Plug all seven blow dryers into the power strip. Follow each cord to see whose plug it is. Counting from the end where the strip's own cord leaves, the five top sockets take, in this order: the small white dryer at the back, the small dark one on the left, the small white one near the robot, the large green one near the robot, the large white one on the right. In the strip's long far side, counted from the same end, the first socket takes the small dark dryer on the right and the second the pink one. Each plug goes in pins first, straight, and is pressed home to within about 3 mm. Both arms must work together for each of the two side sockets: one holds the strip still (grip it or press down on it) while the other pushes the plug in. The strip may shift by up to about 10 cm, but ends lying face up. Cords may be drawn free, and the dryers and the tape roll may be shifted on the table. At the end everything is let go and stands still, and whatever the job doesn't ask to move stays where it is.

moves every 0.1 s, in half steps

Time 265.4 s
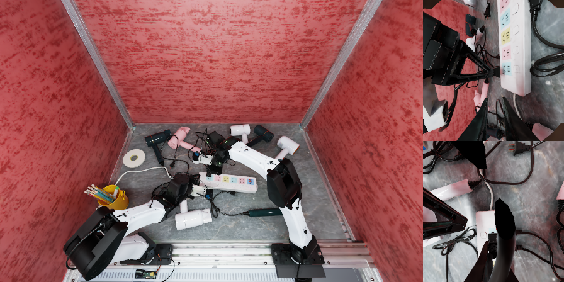C552 R496705353461592499514507599013 L488701344546551573491584447026

R512498496517496489490 L482538473496516529500
R508498498513498494490 L485536474496516527500
R504496500513498498490 L483534475497514526500
R500492500513500498490 L484534477496512522500
R502490499511500499490 L486530480495508516500
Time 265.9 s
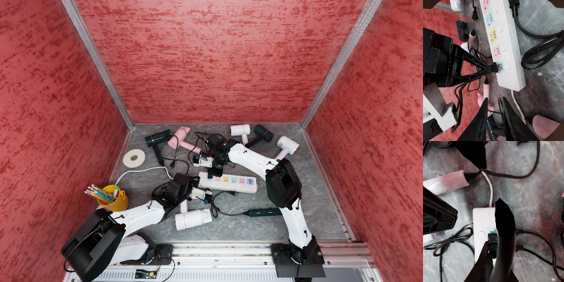C552 R497709352465594500512504599013 L487703342545555570474583451026

R500484500511500499490 L487528482493504513500
R501484497511500499490 L487526484493502508500
R501484497510500497490 L487524484492502506500
R501484497508500498490 L489522488493500504500
R502484499508500498490 L493516490
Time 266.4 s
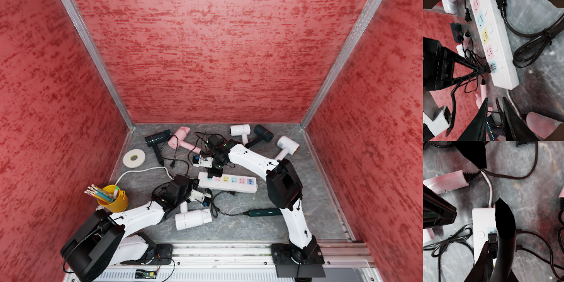C552 R497708353465594503511502599013 L485706340544558568469581451026

R502486499 L496508496
R500490500
R498496501
hold
hold
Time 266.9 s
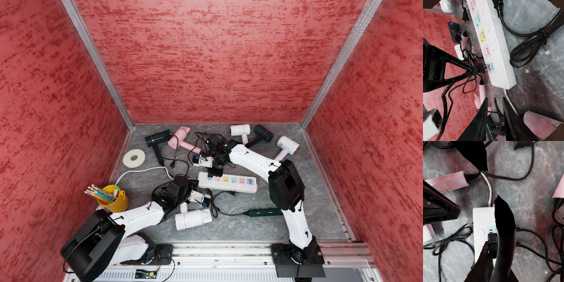C552 R497706353466594505511498599013 L485707340544560567468580450026

hold
R496504497
R495506494
R494508492497498499490
R493508490
R496508493
R498510496
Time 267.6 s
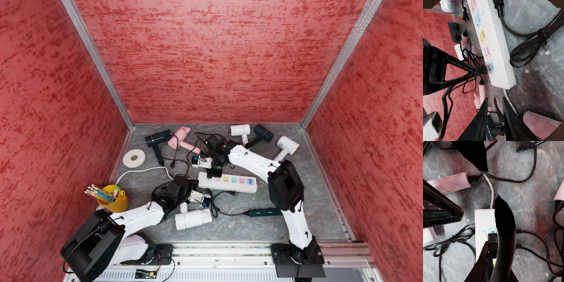C552 R496706352465594505510498599013 L485707340544560567469580449026

R501510497
R501510497
R501510497
R501510497
R501510497
R501510497
R501510497
R501508497
R499508498
R499508498
R499508498
R499506498
R499506498
R499506498
R500506500
R500504500
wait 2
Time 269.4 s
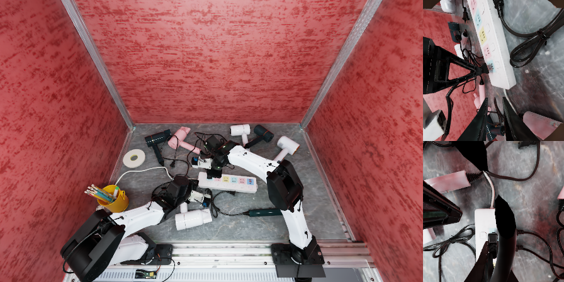C552 R496708351466594504510499599013 L485707340544559567469580449026

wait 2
R500500500
R498500501
R498502501497500499490
R498504501
R499504503
R499502503
R499504503
R499508503
R499510503
R499512503497500499490
R499512503
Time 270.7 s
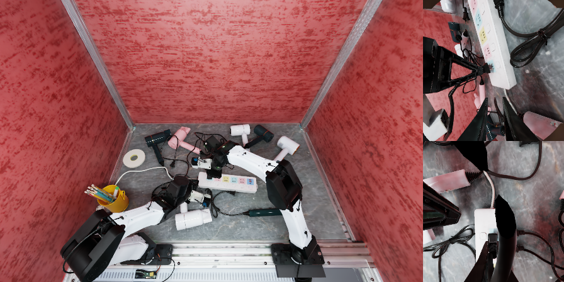C552 R496709351467594504510500599013 L485707340544559568469580449026

R499512503
R500510500
R502506499
R501504497
hold
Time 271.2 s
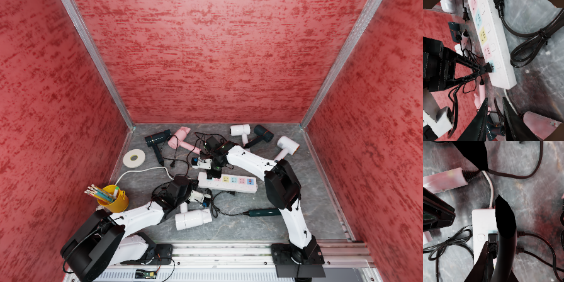C552 R496710352467594503510500599013 L485707340544559568469580449026

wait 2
R510514493497500495490
R518528491495502489490
R518528491495502489490
R516526492495502489490
R533548481490502480490
R549572469484502472490
R564594459477502462490
R566596458477502462490
R582612445472502454490
R581612443472502454490
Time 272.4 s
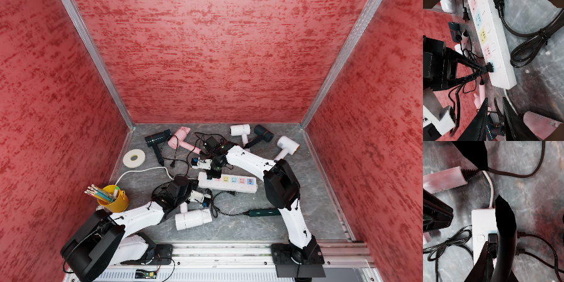C552 R496711352468595503510501599013 L485707340544559568469580449026

R582610445473502455490
R581610443473502455490
R581610443473502455490
R579610444473502455490
R579608444473502455490
R579608444473502455490
R581610443473502455490
R579608444473502455490
R579608444473502455490
R579608444473502455490
R579608444473502455490
R579608444473502455490
R500500500500500500490
hold
R503506501
R505512497
R505512497
R507512496501502506490
R510510497503502514490
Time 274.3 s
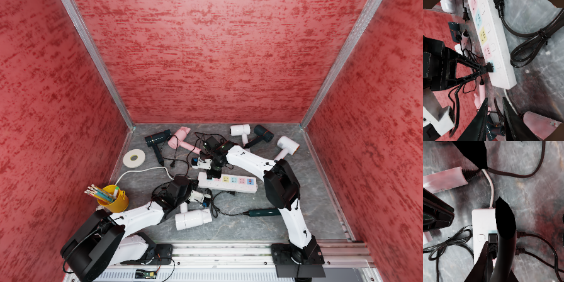C552 R496711352466594503511501599012 L485707340544559568469580449026

R510510497502502513490
R506510499502502508490
R504510498
R505514497
R505516497
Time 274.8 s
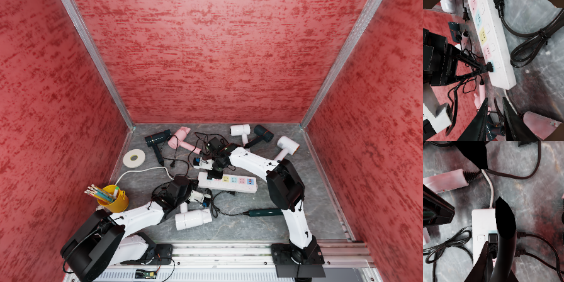C552 R496711352462593504511500599012 L485707340544559568469580449026

R505518497
R505518497
R505518497
R505518497
R505518497
R505518497
R505518497
R505518497
R505518497
R505518497
R505518497
R505518497
R505518497
R505518497
R513530491496500493490
R522540487491502487490
R522540487491502487490
R522540487492502488490
R538562477487502479490
R552586465480502470490
R569608454476502461490
R569608454476502461490
R587626441469504453490
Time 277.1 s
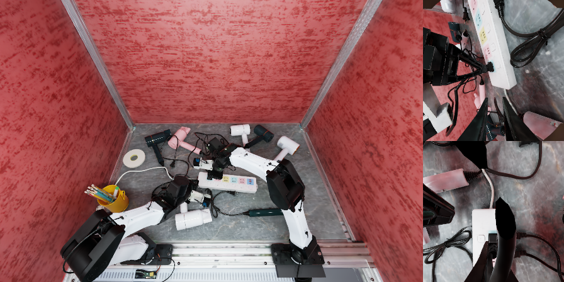C552 R496711352462592504510500599012 L485707340544559568469580449026

R587626441469504453490
R586624439469504453490
R584618440469504453490
R584616440469504453490
R584616440470504454490
R584616440470504454490
R584616440469504453490
R584616440469504453490
R584616440470504454490
R584616440470504454490
R584616440470504454490
R584616440470504454490
R584616440470504454490
R500500500500500500490
hold
R504504500
R504506498
R504506498
R504506498499500498520 L484492504492488493500
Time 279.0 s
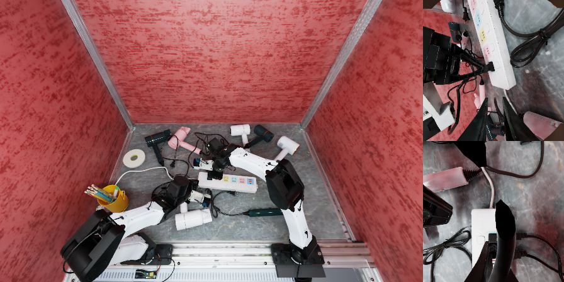C552 R496712352462593503510501600014 L485707340544559568469580449026

R505506497498500496520 L468486507482476487500
R504506500498500496517 L455480509475466481500
R506508504 L455476509469462478500
R513486504 L459478507467460474505
R524464504 L457484504464458473505
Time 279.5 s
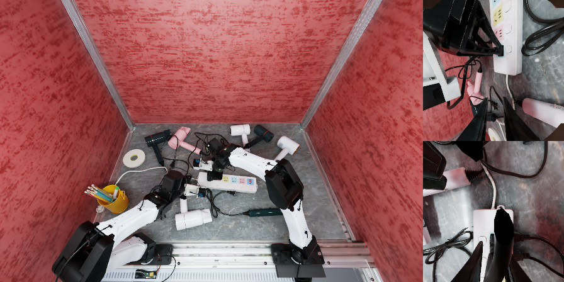C552 R496712351462592501509503600032 L476702343536562570491577436028

R530436503503502496505 L459490503464458473506
R535410503505502497505 L460492505464458473500
R530414503506502499500 L474494502474470479500
R526400503501506506500 L475496504474468479500
R519394502493510513500 L474496506473466478500
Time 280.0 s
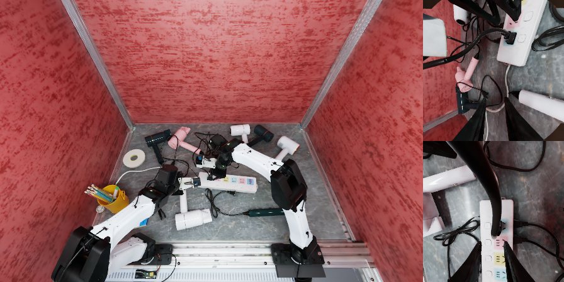C552 R501706349466594497511507599036 L470700344529568567514566427032

R506392499483516520500 L468492516471460474500
R496392493474522529500 L469494522471456474500
R490408485466524530500 L471504522469456473505
R489422479462526531500 L472510521469454473505
R487430478459526530500 L471510523470454472505
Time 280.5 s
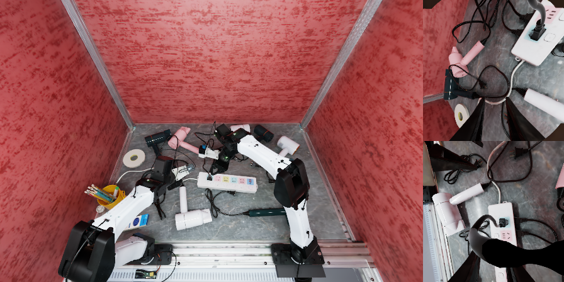C552 R501693349454588487522525594036 L462699350521574564546550427037

R487438479458526528500 L472510525470454472500
R485440483456526529500 L474510529472452471500
R483444484455526527500 L476510528473452473500
R484448486453526526500 L476512528473450473500
R484450486453524526500 L476512528474450475500
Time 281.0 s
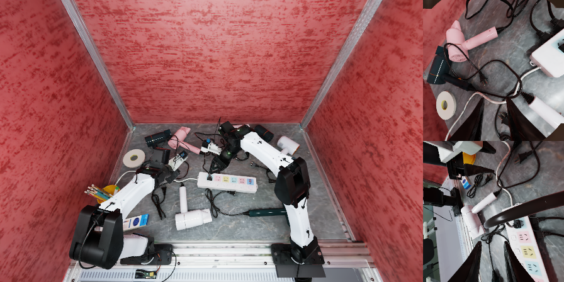C552 R499687345441576473531552580036 L457700357514580559572532439039

R484446486453524526500 L474514529476448474500
R485444488453524526500 L474516529477448476500
R485442488453522526500 L473520527477448476505
R485446488450522525500 L474522529478448478505
R487448488449520523500 L474528529478448478505
